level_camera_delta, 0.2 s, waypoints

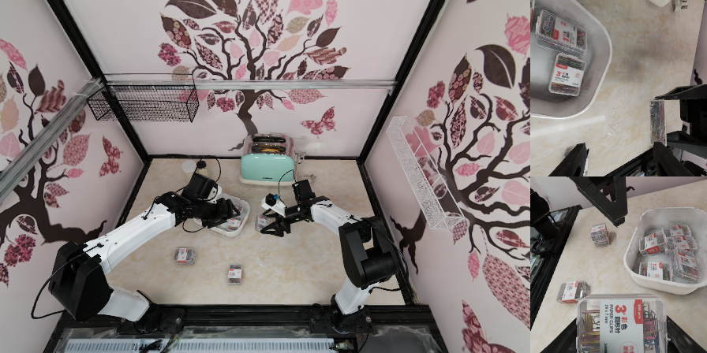R -4 749 404, -89 45 -6, 4 19 98, 68. L -124 712 409, 55 79 27, 81 -58 8, 58. Camera 890, 0 77 64, 100 0 0

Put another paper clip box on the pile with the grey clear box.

R567544461513498462483 L423541520505517552510
